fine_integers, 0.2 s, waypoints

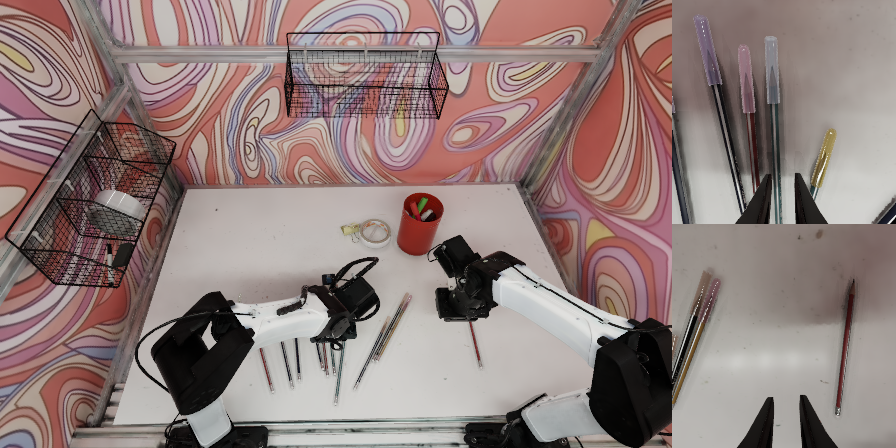R 247 -204 90, 16 -1 -99, -1 -100 1, 18. L 240 71 36, 33 2 -94, 8 -100 1, 18. Camera -117 64 875, 63 -1 -78, -1 -100 0
24738,-20363,9028,31225,-192,2504,1803,23975,7108,3636,-30896,-1295,-5207,1837

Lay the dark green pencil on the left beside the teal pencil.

24741,-20374,9027,31225,-199,2503,1758,23788,7656,3835,-30600,-1491,-5296,1764
